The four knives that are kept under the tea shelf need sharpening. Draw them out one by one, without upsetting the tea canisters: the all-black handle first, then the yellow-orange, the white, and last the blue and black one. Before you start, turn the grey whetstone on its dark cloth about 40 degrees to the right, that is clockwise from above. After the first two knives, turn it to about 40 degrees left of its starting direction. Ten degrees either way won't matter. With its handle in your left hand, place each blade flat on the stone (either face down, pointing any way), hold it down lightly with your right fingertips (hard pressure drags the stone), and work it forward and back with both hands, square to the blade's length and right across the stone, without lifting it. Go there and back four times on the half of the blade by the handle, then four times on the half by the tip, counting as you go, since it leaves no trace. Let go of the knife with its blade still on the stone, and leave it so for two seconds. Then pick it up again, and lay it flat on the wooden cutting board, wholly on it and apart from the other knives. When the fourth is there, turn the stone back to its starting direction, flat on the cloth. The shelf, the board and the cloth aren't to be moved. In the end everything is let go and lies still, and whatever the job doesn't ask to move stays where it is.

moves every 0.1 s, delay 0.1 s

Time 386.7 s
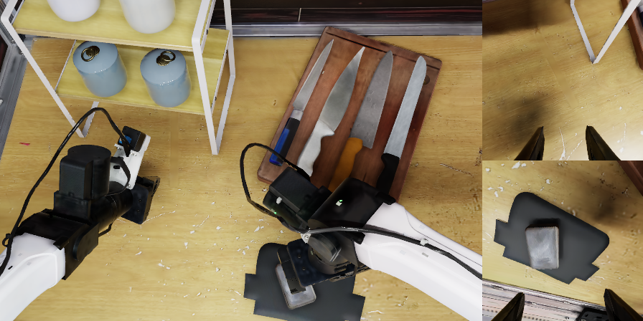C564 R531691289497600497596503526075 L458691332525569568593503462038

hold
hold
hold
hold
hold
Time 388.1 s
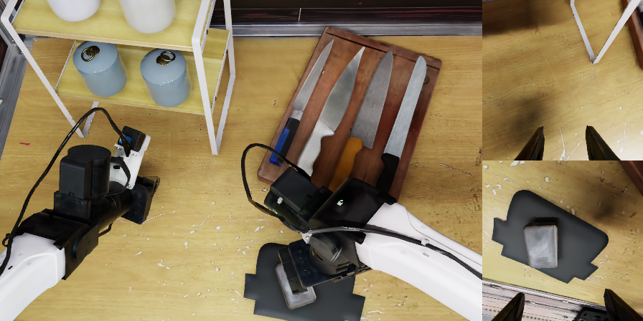C564 R532691288498600497596503527075 L458691332525569568593503462038

done
